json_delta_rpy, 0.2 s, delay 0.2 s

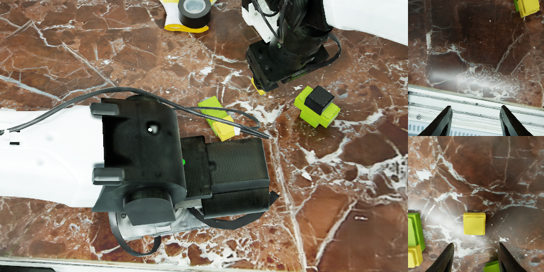R 348 -91 48, 19 11 -98, 51 -86 0, 54. L 92 52 123, 26 3 -97, 21 -98 3, 54. Camera -116 -4 711, 47 3 -88, 5 -100 0

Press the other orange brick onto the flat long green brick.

{"right": {"position": {"x": -0.1, "y": -0.1, "z": -0.7}}}
